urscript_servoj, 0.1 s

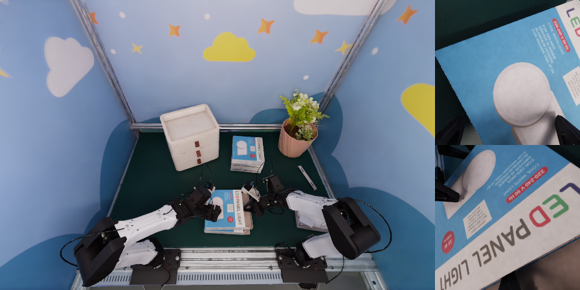R joints 24 83 32 -14 -47 -16, 194 -80 60, -3 78 -62, 76 -38 -52, 0. L joints -49 69 32 -17 1 -26, 194 79 74, 38 -45 -81, -45 -85 27, 92. Camera -127 59 897, 65 -1 -76, 0 -100 1
servoj([0.4266, 1.4561, 0.5650, -0.2358, -0.8153, -0.2753]) # right
rq_move(255) # right
servoj([-0.8473, 1.1985, 0.5556, -0.2880, 0.0260, -0.4613]) # left
rq_move(2) # left

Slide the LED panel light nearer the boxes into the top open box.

servoj([0.4509, 1.4660, 0.5665, -0.1937, -0.7874, -0.2376]) # right
servoj([-0.8503, 1.2173, 0.5331, -0.3516, 0.0069, -0.4524]) # left
rq_move(0) # left
